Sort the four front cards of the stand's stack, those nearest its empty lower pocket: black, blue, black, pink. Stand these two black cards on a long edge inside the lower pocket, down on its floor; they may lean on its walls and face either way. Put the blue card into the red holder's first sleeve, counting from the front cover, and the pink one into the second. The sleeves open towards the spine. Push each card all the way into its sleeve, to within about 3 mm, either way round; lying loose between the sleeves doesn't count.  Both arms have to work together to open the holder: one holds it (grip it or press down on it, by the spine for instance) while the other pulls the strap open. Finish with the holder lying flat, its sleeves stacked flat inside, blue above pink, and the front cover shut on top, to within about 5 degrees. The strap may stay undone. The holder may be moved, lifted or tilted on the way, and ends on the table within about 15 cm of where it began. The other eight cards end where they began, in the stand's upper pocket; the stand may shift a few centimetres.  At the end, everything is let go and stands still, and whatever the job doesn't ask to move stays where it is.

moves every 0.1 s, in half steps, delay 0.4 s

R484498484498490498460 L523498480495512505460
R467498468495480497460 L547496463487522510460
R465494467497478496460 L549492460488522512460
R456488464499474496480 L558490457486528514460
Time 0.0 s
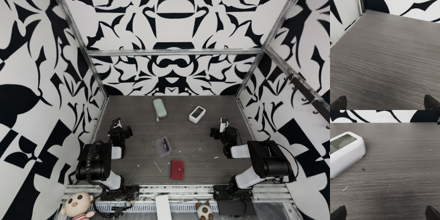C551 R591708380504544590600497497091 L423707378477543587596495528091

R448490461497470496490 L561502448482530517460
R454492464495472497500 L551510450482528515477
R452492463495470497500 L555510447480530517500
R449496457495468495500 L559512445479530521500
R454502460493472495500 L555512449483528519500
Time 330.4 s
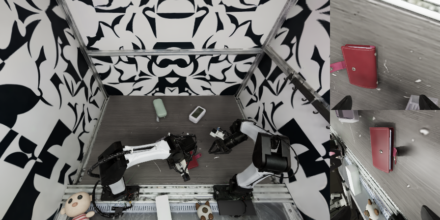C551 R568701331429566476563575520080 L522702319523597507408524470079

hold
hold
hold
hold
hold
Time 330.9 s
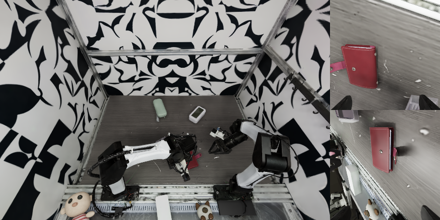C551 R568701331429566476563575520080 L522702319523597507408524470079

done
